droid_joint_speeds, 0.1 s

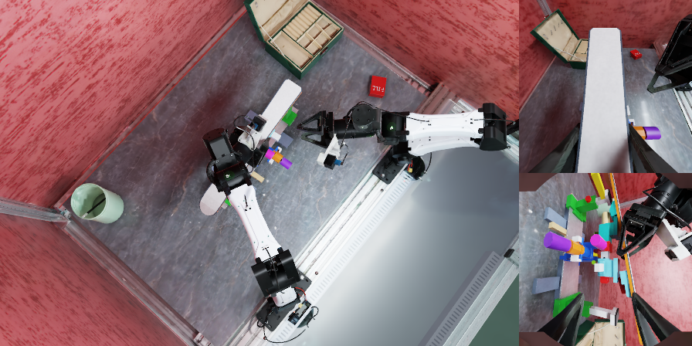R joints 35 53 30 6 -5 -82, 273 -98 218, 74 61 -28, 31 7 95, 63. L joints -25 106 96 -42 46 44, 365 -5 229, 8 -82 -56, -100 -8 -2, 53. Camera 149 255 1323, 13 -16 -98, -77 -64 0

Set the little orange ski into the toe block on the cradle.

[0.00, 0.00, 0.00, 0.00, 0.00, 0.00, 0.29, -0.04, 0.01, 0.01, 0.06, -0.04, -0.07, 0.86]
